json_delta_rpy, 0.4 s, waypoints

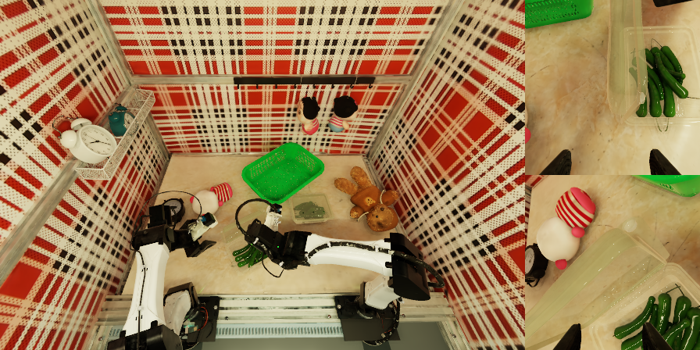R 218 77 166, 66 37 -65, -8 -83 -55, 46. L 197 241 163, 39 -59 -71, -87 -49 -7, 59. Camera -118 59 880, 64 -1 -77, -1 -100 1

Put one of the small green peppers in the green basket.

{"right": {"position": {"x": -16.6, "y": -6.1, "z": -2.4}, "rotation": {"roll": -8.2, "pitch": -0.8, "yaw": 21.3}, "grip": 0.40}, "left": {"position": {"x": 23.0, "y": -43.3, "z": -9.0}, "rotation": {"roll": 1.2, "pitch": -0.2, "yaw": 2.1}, "grip": 0.54}}
